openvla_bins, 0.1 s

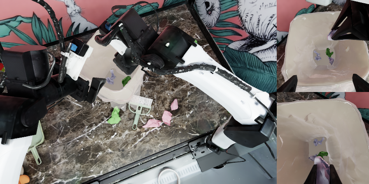R -56 -117 535, -47 -11 88, 60 -77 23, 20. L -146 -54 480, 38 -36 85, 84 52 -16, 92. Camera 750, 0 -28 -96

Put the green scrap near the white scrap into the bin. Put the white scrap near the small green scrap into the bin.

125 130 130 128 128 126 51 124 137 130 132 131 127 238
